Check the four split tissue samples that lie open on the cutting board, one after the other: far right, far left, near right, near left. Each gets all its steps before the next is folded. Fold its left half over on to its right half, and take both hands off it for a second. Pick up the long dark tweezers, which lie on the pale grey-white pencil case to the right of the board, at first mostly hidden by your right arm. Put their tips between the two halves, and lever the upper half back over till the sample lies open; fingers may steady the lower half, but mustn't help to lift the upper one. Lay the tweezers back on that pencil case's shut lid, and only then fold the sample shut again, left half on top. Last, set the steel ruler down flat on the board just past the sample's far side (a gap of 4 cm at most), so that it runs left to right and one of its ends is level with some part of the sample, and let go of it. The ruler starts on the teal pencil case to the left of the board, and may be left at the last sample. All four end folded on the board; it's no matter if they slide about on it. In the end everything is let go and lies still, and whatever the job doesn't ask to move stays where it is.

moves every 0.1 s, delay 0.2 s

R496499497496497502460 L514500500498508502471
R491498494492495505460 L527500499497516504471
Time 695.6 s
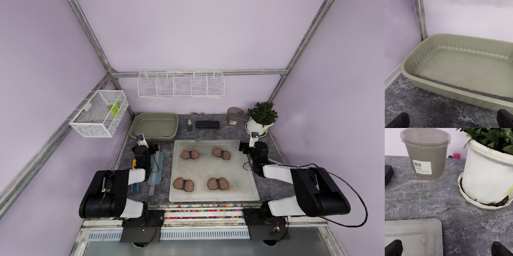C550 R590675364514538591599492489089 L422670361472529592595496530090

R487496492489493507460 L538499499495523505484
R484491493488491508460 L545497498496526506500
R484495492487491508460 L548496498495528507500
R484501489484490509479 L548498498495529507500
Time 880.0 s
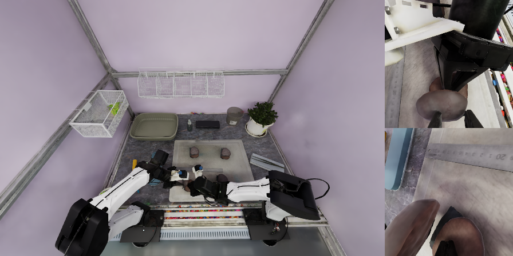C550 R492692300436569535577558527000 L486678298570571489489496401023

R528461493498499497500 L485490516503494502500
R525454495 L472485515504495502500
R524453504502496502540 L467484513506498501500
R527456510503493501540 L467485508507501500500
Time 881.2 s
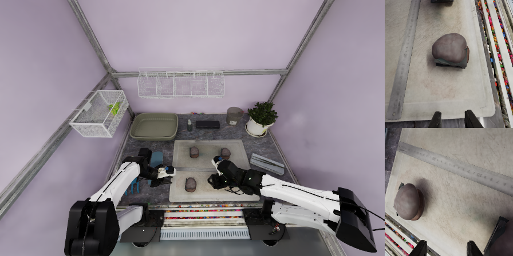C550 R526677304451583526585540533039 L465676303570572496500494400023

R530478513507484502500 L467497501504505500500
R521476511508486503500 L472498499503505501500
R519476510509484503500 L483498497503506502500
R521476512510483503500 L492496496503506503500
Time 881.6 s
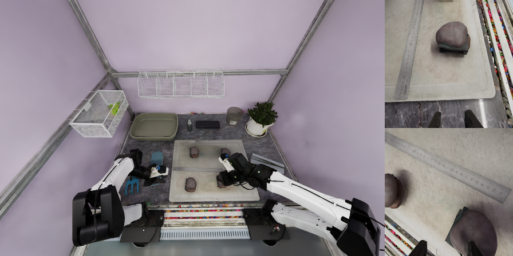C550 R539678307454587520585536539039 L457676304572569497500495400023

R527473518511483503500 L495496496502505503500
R519472517512485504500 L494496498501503503500
R518472516512483503500 L494497499501502503500
R522476517512482502500 L494497499501502503500
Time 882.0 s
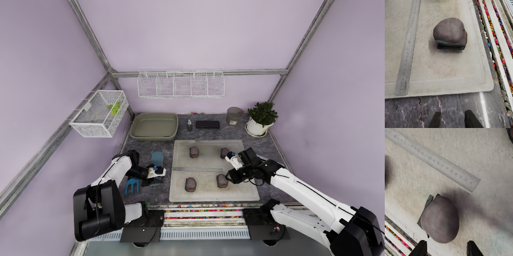C550 R551677309457589516583532546039 L456676303572569496496497400023

R530477521512483501500 L495498499
R523479518512484501500 L497498499
R522479517512483501500 L499499499
R525480518512482500500
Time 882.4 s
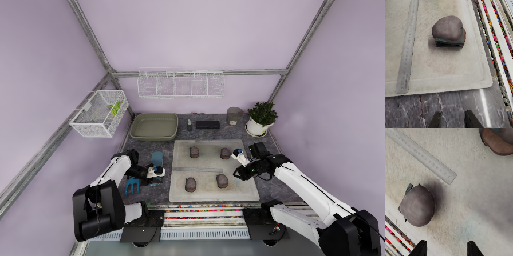C550 R562676312458590512578528556039 L455676303570571495494498400023

R533480522512483499500
R525481520513485500500
R526481519513484499500
R529482520512484498500
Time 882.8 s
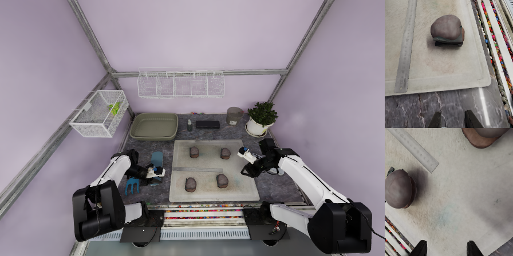C550 R573676315460591509573526563039 L455676303570571494494498400023

R537482524512485496500
R530484521512487496500
R532486519512486495500
R536487518511486494500
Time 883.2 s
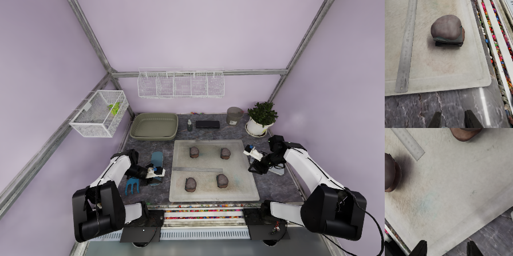C550 R584675319461592507565522572039 L455676303570571495494498400023

R543487522511486493500
R535487520511487494500
R535489519510487493500
R538490518510487493500
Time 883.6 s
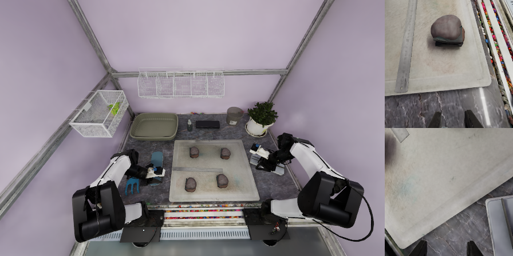C550 R594675323464593506560517578039 L455676303570571495494498400023

R543491520510487492500
R537491518509489493500
R532491517509489493500
R528491516508490493500
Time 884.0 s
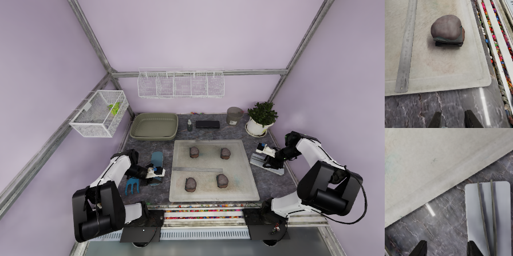C550 R605676326468595506552513584039 L455676303570571495494498400023

R527491515508491494500
R524490514508493494500
R521490514508494495500
R518489513507495495500
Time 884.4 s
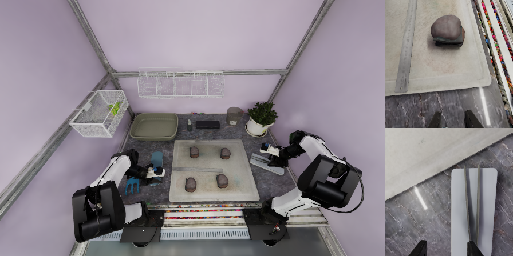C550 R612677328471596505545510589039 L455676303570571495494498400023

R517489514507496496500
R517489513507497496500
R516489513507498496500
R516489512507498496500
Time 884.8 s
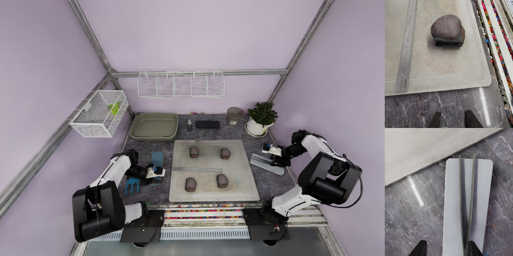C550 R616678329472596504542508590039 L455676303570571495494498400023

R514488513507498496500
R512488512507498496500
R509488512507499497500
R508488511507500497500
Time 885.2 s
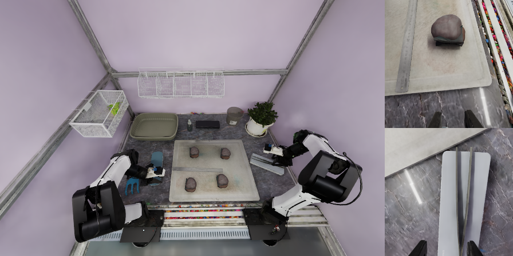C550 R618678329473596504540507591039 L455676303570571495494498400023

R508488511507500497500
R508488511507500497500
R507488510506500497500
R504491508505500498500
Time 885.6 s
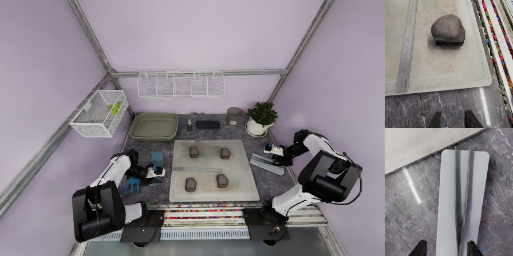C550 R619678330474596505540506592039 L455676303570571495494498400023

R501493505504500499500
R500495503
R499495502
R499496501
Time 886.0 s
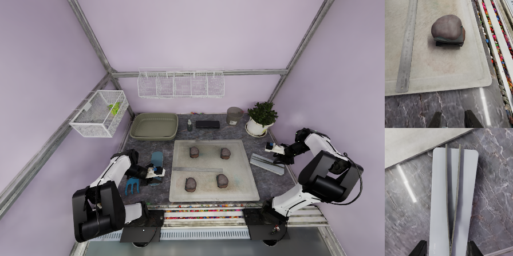C550 R620676332476597508540502592039 L455676303570571495494498400023

R499498501
hold
hold
hold
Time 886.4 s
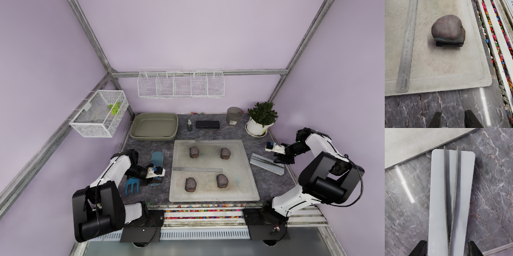C550 R620675332476597510540501592039 L455675303570571495494498400023

hold
R499514501
R499524502
R498529502
R498530501
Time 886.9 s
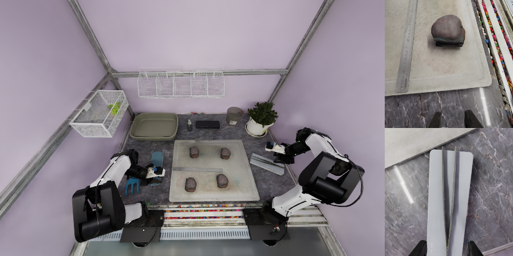C550 R620677333477597511540499592039 L455676303570571495494498400023

R498529502
R497529501497500501500
R496527500497500502500
R497524500497501502500
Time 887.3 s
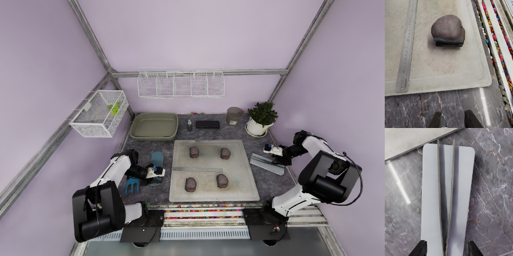C550 R621683333477597512540498592039 L455676303570571495494498400023

R497522498497501502500
R496519498496501502500
R495519497496501502500
R495520496496501502500
